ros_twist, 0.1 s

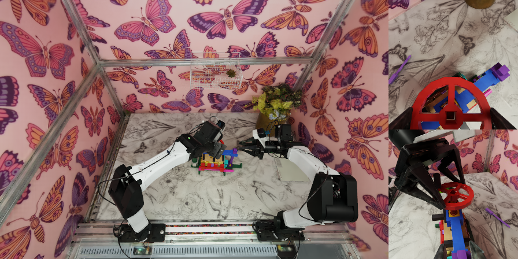R 312 -154 227, 17 97 -16, 98 -18 1, 23. L 327 -29 221, 53 -43 -73, -65 -76 -2, 82. Camera -120 61 885, 63 1 -78, -1 -100 -2

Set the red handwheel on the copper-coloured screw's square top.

right_twist: {linear: {x: 0.000, y: 0.000, z: 0.000}, angular: {x: 0.00, y: 0.00, z: 0.00}}
right_gripper: {position: 0.023}
left_twist: {linear: {x: -0.001, y: 0.005, z: -0.015}, angular: {x: 0.00, y: 0.00, z: 0.00}}
left_gripper: {position: 0.041}
